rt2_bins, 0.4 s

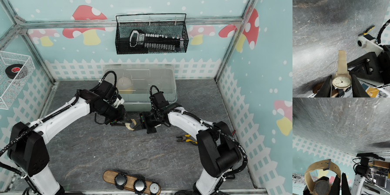R 282 -23 145, -5 78 -63, -91 -29 -29, 3. L 299 17 176, -1 -61 -80, 2 -80 60, 31. Camera -120 -71 886, 62 -1 -78, -1 -100 0

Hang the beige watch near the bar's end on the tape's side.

0 128 128 128 128 128 128 203 127 127 127 128 127 128 186
